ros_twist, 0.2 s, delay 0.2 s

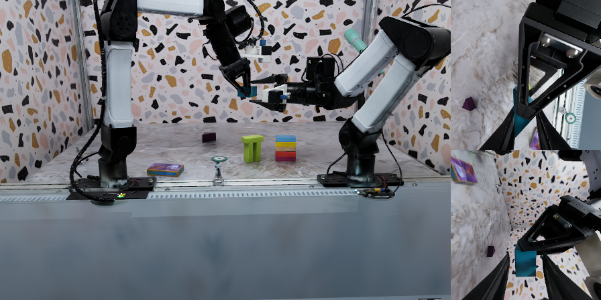R 189 -59 209, 31 95 0, 2 -1 100, 50. L 188 -33 213, 7 -44 -90, -99 -17 1, 28. Camera -866 68 347, 96 -4 -28, -4 -100 0

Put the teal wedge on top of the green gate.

right_twist: {linear: {x: 0.002, y: -0.001, z: 0.002}, angular: {x: 0.01, y: 0.01, z: 0.00}}
right_gripper: {position: 0.042}
left_twist: {linear: {x: 0.000, y: 0.000, z: 0.000}, angular: {x: 0.00, y: 0.00, z: 0.00}}
left_gripper: {position: 0.000}
